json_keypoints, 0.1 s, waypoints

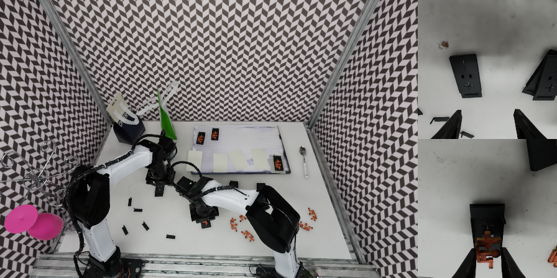R 189 -12 36, -1 -1 -100, 26 -97 1, 25. L 310 173 68, -1 0 -100, -1 -100 0, 61. Camera -102 -61 881, 64 5 -77, 6 -100 -2
{"right": {"points": [190.0, -10.7, 155.5, 183.4, 9.7, 35.3, 195.1, -34.0, 35.7]}, "left": {"points": [311.8, 172.4, 188.3, 310.1, 132.0, 68.2, 310.8, 213.4, 68.4]}}

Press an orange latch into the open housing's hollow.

{"right": {"points": [188.0, -11.6, 143.5, 182.2, 8.2, 23.4, 192.3, -32.8, 23.6]}, "left": {"points": [311.6, 171.5, 187.4, 309.3, 132.0, 67.0, 310.6, 213.7, 67.9]}}
